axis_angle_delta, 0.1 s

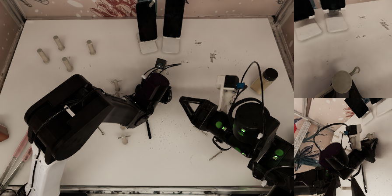R 250 -70 192, 69 65 -30, 18 -56 -81, 25. L 414 -17 27, 80 -31 -52, -35 -94 2, 19. Camera 9 30 700, 44 1 -90, 1 -100 -1

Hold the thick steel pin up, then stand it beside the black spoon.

right rotation: -0.82 0.51 -0.26 0.1; gripper: 2.5
left position: 0.2 0.2 -0.2; rotation: 0.48 -0.48 0.74 1.5; gripper: 0.0
